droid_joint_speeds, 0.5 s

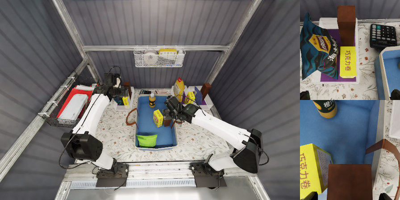R joints 42 89 77 -47 18 28, 319 -81 193, 56 10 -82, 17 -99 -1, 66. L joints -6 95 96 -46 -4 -2, 459 269 281, 71 -2 -71, -3 -100 0, 88. Camera -50 61 797, 63 -1 -77, -2 -100 -1

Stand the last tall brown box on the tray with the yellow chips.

[-0.02, 0.04, -0.07, 0.09, -0.01, -0.02, 0.25, 0.00, 0.00, 0.00, 0.00, 0.00, 0.00, 0.00]
